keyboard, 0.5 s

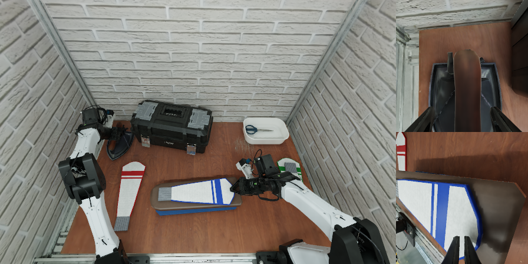R 169 758 301, -64 75 14, 76 62 18, 9. L -429 774 609, 3 80 59, 100 2 -8, 63. Camera 864, 2 78 63, 100 -2 0

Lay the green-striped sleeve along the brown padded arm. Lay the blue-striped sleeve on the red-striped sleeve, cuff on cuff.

R> d115 f12 w53 i7 e8 l16 z32 L> d1 r90 s7 i13 e2 j3 z2
